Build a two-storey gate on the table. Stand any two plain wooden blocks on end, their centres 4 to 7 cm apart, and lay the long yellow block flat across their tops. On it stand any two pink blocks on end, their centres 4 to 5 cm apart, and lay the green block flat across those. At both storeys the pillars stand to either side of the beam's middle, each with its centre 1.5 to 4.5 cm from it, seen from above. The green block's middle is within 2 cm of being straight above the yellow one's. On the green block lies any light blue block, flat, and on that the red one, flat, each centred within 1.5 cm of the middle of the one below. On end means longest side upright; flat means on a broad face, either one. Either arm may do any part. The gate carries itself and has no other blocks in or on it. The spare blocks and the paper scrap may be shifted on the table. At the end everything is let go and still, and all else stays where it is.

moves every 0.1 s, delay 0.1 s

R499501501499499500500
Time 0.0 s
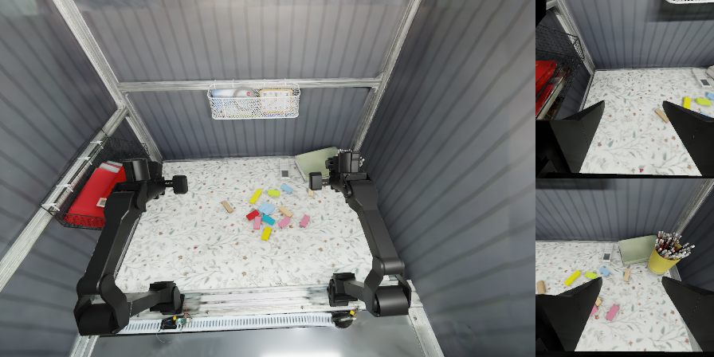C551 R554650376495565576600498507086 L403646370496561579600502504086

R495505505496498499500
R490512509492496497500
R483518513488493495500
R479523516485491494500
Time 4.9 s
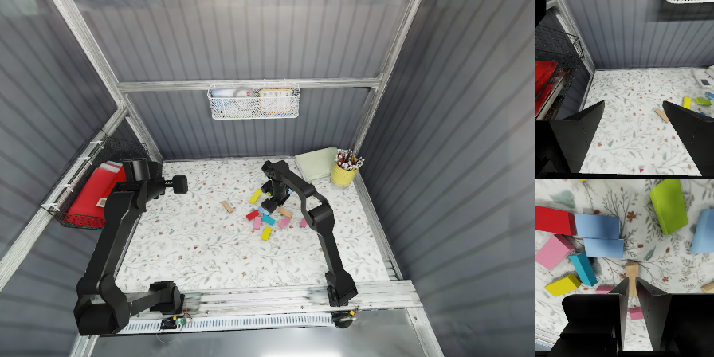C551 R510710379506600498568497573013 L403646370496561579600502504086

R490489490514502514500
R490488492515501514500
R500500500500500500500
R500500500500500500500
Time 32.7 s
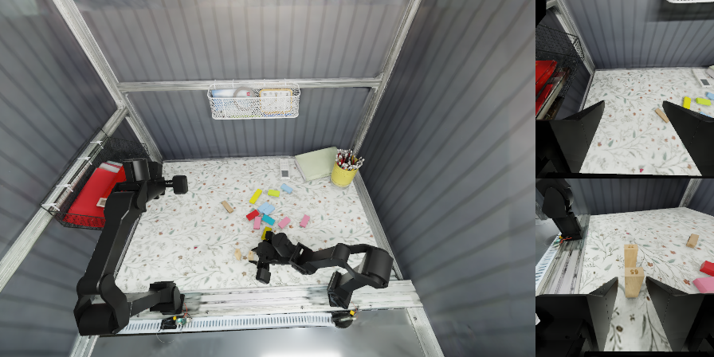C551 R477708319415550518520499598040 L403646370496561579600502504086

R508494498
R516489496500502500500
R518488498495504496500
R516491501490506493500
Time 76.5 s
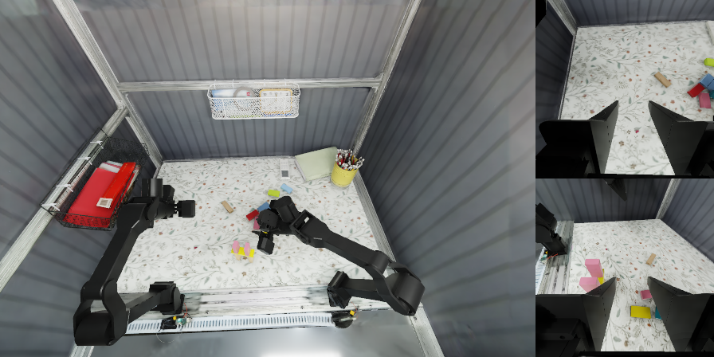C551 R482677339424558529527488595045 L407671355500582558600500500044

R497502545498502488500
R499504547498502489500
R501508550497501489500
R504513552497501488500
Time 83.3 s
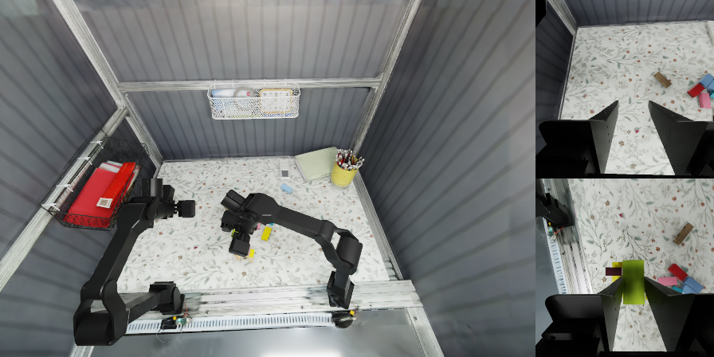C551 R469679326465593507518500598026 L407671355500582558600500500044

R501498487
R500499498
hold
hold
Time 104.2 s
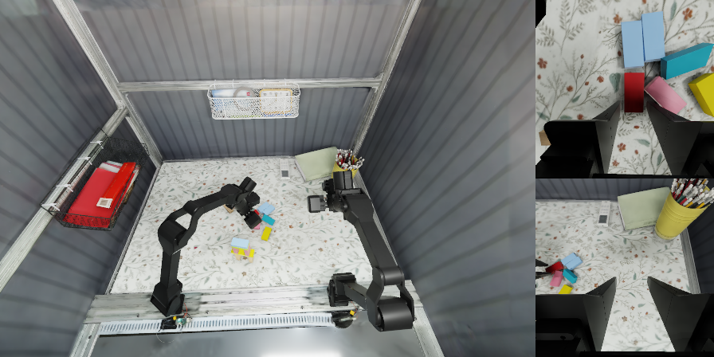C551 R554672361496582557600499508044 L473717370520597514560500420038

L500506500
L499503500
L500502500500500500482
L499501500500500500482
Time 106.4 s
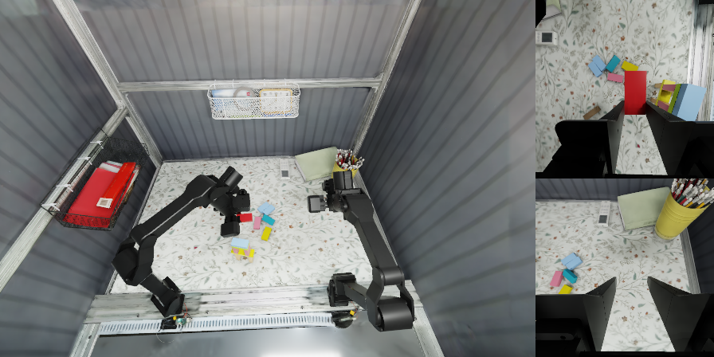C551 R554672361496582557600499508044 L468671342530595510505508400026

L498477483503511499500
L499492494501504499500
hold
hold
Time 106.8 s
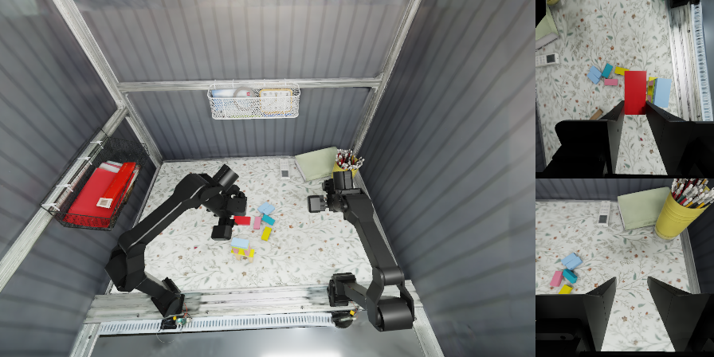C551 R554672361496582557600499508044 L468663337533594508492511401026

hold
hold
L498509486497503503500
L494526459491509508500
L491532451490510510500
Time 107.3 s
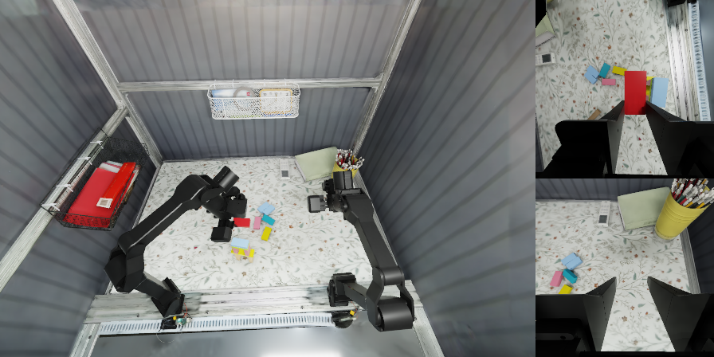C551 R554672361496582557600499508044 L467665332530595504489508401026

L493517472495505506500
L497504494
hold
hold
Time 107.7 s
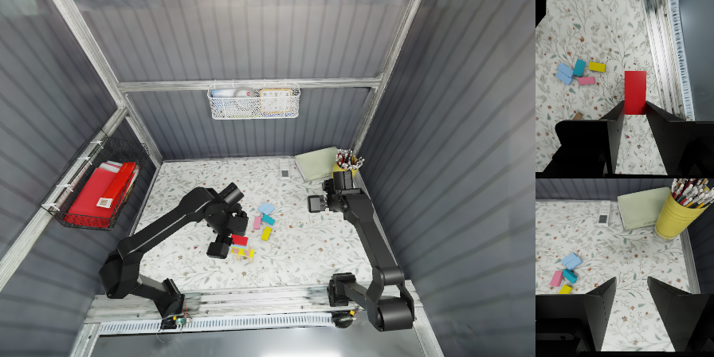C551 R554672361496582557600499508044 L466672322524597496481500402026

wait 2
L500502500
L500504500
L500505500
L500505501
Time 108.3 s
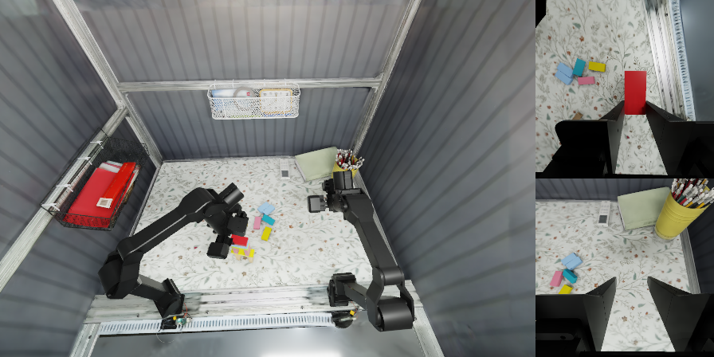C551 R554672361496582557600499508044 L465673323524597496482500402026

L500503500
L500503500
L500502499
L500503500
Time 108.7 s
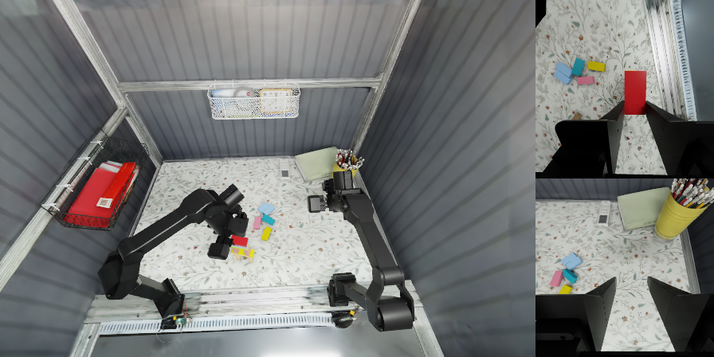C551 R554672361496582557600499508044 L465674323524597496482500402026

L500502500
L500502500
L500502500
L500503500
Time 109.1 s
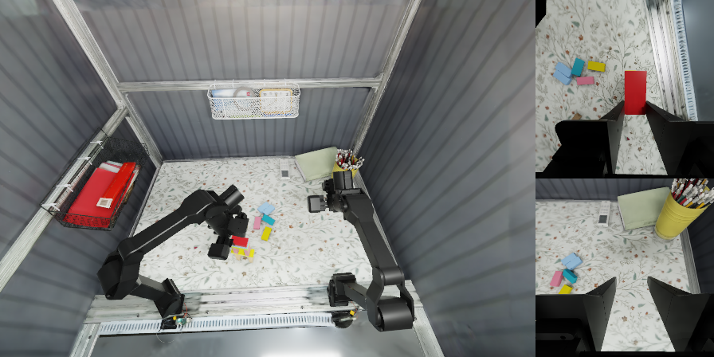C551 R554672361496582557600499508044 L466675323524597496482500402026

L500500500
L500500500
hold
hold
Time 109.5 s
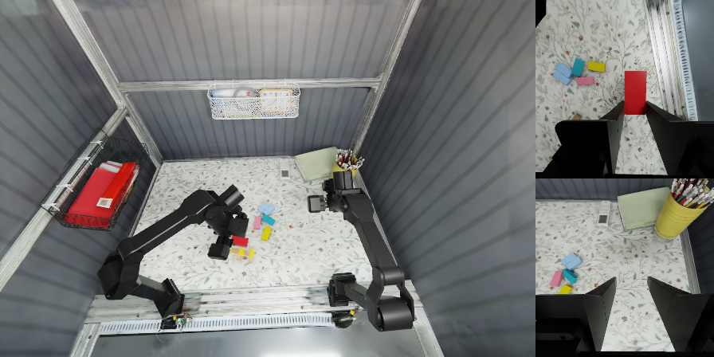C551 R554672361496582557600499508044 L466675323524597496482500402026

hold
L500501500500500500519
L500500500500500500519
L500501500500500500512
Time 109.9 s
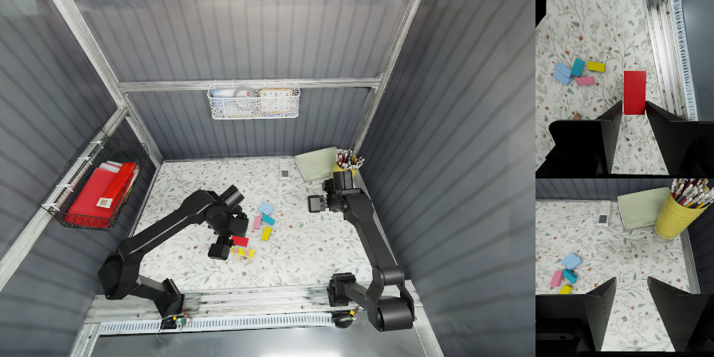C551 R554672361496582557600499508044 L466675323524597496482500402048

hold
hold
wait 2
L498489499
L498477499501500499500
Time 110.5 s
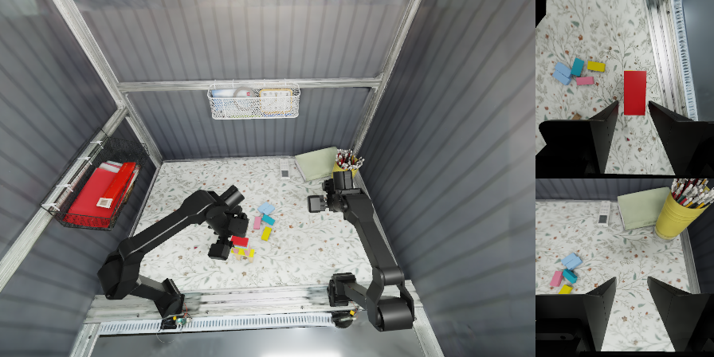C551 R554672361496582557600499508044 L466674323524597496482500402044

L487472491505499495500
L475473482508498492500
L470474479510498489500
L470475479510497489500
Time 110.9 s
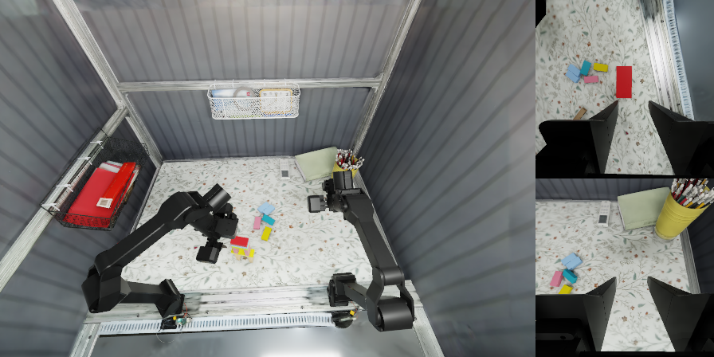C551 R554672361496582557600499508044 L458662317533594506484512402044

L469476478510497490500
L469475478510497490500
L481485487506498494500
L494496496
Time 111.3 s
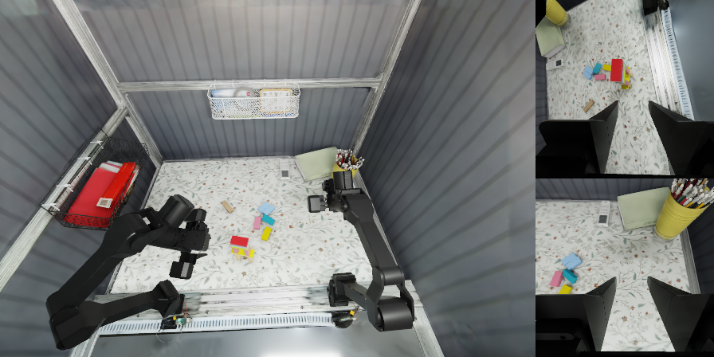C551 R554672361496582557600499508044 L448654309544588518490525404044

hold
hold
hold
hold
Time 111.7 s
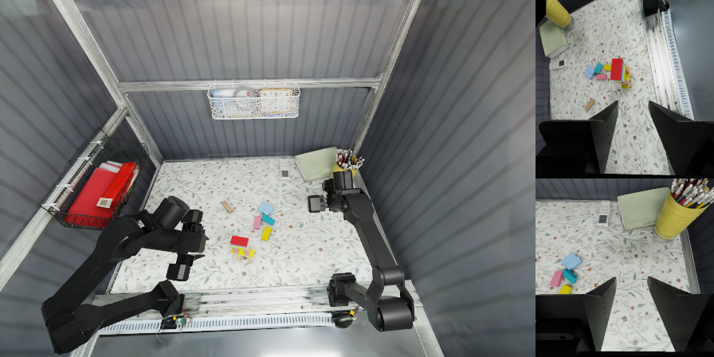C551 R554672361496582557600499508044 L447654309544588519490525404044

hold
hold
hold
hold
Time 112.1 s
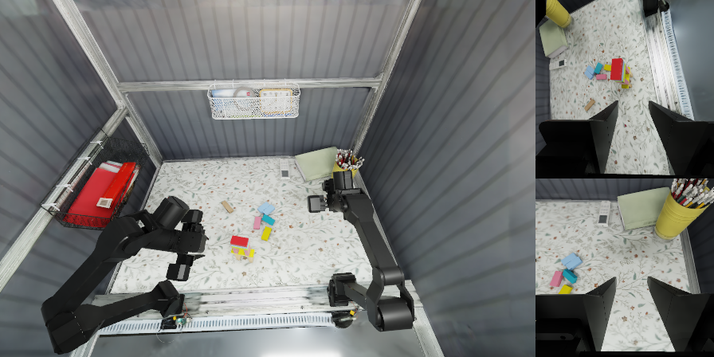C551 R554672361496582557600499508044 L447654309544588519490525404044

hold
hold
hold
hold
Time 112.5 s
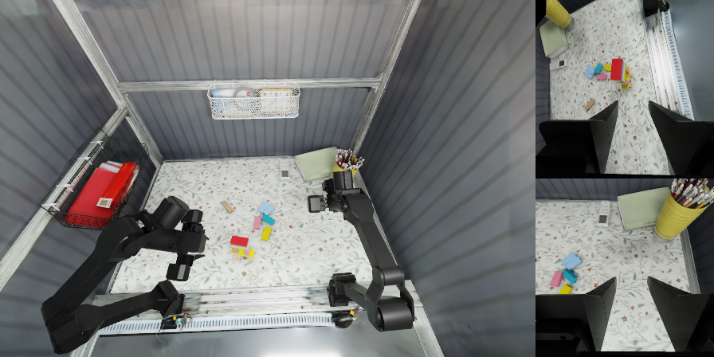C551 R554672361496582558600499508044 L447654309544588519490525404044

hold
hold
hold
hold
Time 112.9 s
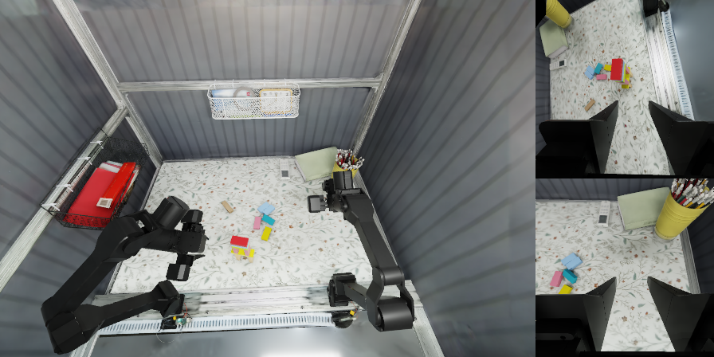C551 R554672361496582558600499508044 L447654309544588519490525404044

done
